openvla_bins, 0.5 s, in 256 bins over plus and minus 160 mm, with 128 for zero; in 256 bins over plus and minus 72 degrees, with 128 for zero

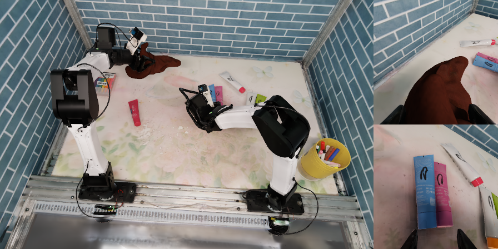R 118 -78 943, 28 -38 88, 90 -21 -38, 43. L -162 -285 915, 74 -21 64, 57 70 -43, 68. Camera 830, 2 -51 -86

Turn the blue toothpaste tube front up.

125 114 149 128 129 120 118 128 128 128 128 128 128 86
